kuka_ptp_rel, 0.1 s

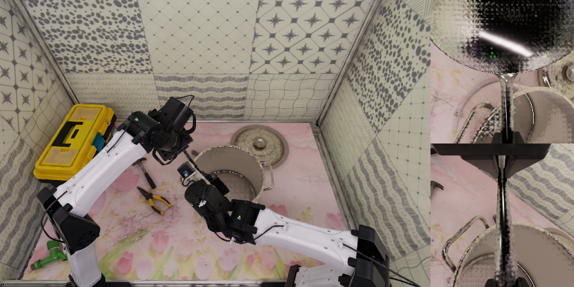R joints 65 75 60 -17 44 -4, 265 -19 260, 88 26 -40, 43 -80 42, 19. L joints -41 108 121 -73 -16 -70, 371 52 279, 53 -12 -84, 45 -80 40, 10. Camera -117 -55 884, 63 -1 -77, 0 -100 1

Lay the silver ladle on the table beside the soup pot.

R: PTP_REL {A1 -0.18, A2 0.31, A3 -0.04, A4 -0.79, A5 -0.16, A6 0.01}
R: GRIP(0.0)
L: PTP_REL {A1 -0.18, A2 0.11, A3 0.25, A4 -0.24, A5 -0.12, A6 -0.20}
L: GRIP(30.0)
